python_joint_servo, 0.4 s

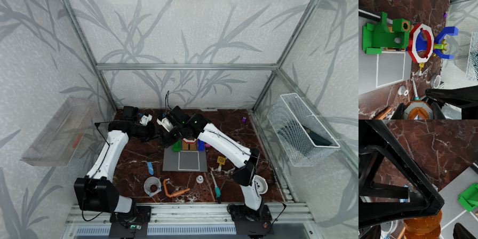R joints 53 120 131 -66 -10 11, 288 125 259, 20 55 -81, 72 -64 -26, 78. L joints -5 84 81 -57 46 -31, 319 154 261, 27 -74 -61, 8 -62 78, 26. Camera -111 61 894, 64 -1 -77, -1 -100 0
right.servo_j([0.922, 2.088, 2.281, -1.147, -0.170, 0.200])
right.gripper.move(0.078)
left.servo_j([-0.083, 1.461, 1.406, -0.994, 0.798, -0.538])
left.gripper.move(0.026)

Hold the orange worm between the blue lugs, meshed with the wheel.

right.servo_j([0.921, 2.127, 2.287, -1.124, -0.178, 0.204])
left.gripper.move(0.000)
